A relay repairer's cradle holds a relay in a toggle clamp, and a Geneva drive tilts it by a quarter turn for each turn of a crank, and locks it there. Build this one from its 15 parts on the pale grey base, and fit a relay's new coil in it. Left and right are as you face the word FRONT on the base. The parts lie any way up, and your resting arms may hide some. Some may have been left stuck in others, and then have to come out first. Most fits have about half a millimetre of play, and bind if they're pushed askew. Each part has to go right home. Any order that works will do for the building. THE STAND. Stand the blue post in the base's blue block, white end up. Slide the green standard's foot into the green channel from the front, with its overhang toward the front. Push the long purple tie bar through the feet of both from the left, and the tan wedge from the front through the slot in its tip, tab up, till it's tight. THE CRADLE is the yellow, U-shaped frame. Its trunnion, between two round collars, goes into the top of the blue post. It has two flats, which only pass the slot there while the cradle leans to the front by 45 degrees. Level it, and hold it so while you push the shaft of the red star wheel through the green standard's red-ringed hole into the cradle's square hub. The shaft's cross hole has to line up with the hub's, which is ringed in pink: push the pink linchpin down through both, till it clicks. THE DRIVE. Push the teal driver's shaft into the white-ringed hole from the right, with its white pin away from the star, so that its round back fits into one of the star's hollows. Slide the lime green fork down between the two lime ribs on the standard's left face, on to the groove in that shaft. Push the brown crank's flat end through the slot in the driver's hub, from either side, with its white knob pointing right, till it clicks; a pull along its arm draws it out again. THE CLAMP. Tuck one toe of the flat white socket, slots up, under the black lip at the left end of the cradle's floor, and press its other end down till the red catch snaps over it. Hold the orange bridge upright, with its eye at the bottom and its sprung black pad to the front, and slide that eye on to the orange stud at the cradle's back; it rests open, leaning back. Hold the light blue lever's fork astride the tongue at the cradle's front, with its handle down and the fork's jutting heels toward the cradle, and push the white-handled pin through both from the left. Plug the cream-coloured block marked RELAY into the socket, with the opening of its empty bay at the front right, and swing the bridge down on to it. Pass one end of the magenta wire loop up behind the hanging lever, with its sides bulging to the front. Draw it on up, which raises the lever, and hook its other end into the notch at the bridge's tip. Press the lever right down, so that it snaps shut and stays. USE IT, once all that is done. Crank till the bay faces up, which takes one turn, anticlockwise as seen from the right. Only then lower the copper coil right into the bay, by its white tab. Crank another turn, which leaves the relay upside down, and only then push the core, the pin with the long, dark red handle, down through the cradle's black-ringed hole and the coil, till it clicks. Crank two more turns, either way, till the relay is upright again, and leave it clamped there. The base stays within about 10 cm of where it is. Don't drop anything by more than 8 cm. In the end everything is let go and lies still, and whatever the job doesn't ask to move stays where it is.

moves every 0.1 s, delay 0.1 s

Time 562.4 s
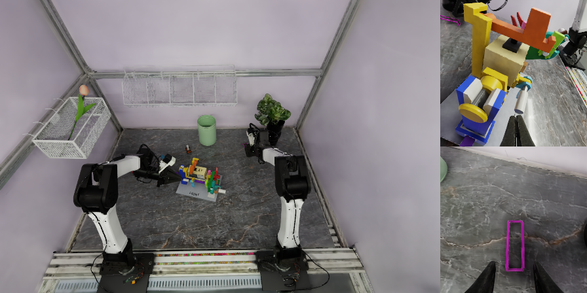C551 R542712418478570567595501530044 L455695362594534494506466406000

R495510512 L505500500
R495506510 L504500500
R495503511 L504500500
R496501510502502501500 L505499500
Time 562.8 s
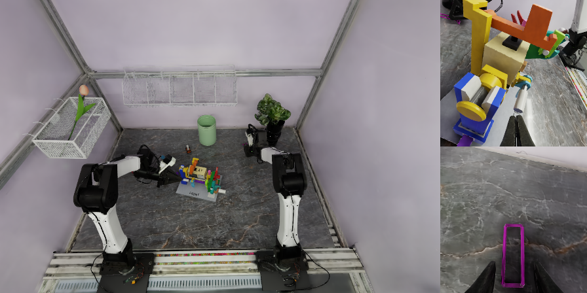C551 R541717421478571567595502530044 L455696362594534494506465406000

R497503508 L505499500
R497504506 L506498500
R496505505 L506498500503501500500
R496503504 L506497500
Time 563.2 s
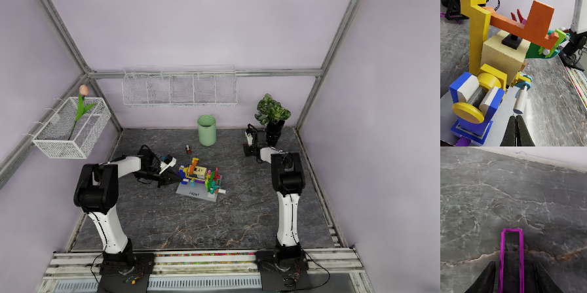C551 R541719423478571567595502530044 L456696361594534493506465407000

R496499504 L505496501
R496496504 L504495502
R496496504 L503494502503501500500
R496496503 L502494501503501500500
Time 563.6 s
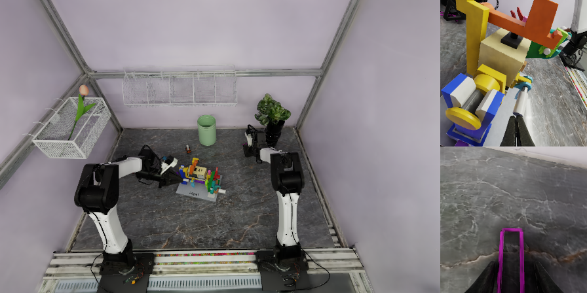C551 R541720423478571567595502530044 L457697361594534493506464407000

R496497502 L502494501
R496498502 L502494501
R496499501 L502494501
R497499500 L501494501
